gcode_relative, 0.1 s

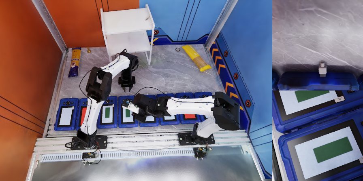R 133 49 98, 18 53 -83, 94 -33 -1, 0. L 315 84 56, -29 2 -96, 1 -100 -2, 24. Camera -179 48 912, 50 -2 -87, -4 -100 0

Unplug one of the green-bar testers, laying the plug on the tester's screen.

T1 G91 G1 X-0.6 Y-0.2 Z0.6
T2 G91 G1 X-0.8 Y-0.4 Z-3.9 A-0.1 B-0.1 C0.2 S23.9
